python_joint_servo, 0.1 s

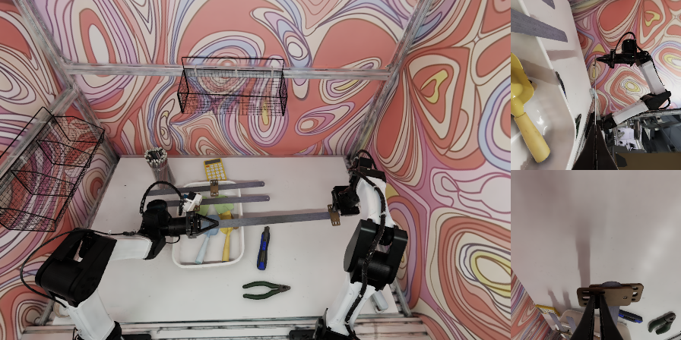R joints -18 111 96 -66 -11 66, 394 -401 132, 20 13 -97, -97 -9 -21, 8. L joints -19 106 41 51 63 -65, 326 29 155, 13 -99 -10, -20 -13 97, 1. Camera -77 -74 910, 64 -4 -76, -3 -100 3
right.servo_j([-0.319, 1.939, 1.674, -1.151, -0.188, 1.157])
right.gripper.move(0.008)
left.servo_j([-0.336, 1.848, 0.720, 0.894, 1.092, -1.138])
left.gripper.move(0.001)

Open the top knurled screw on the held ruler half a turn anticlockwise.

right.servo_j([-0.317, 1.930, 1.676, -1.149, -0.184, 0.433])
right.gripper.move(0.000)
left.servo_j([-0.336, 1.848, 0.720, 0.893, 1.093, -1.137])
left.gripper.move(0.000)
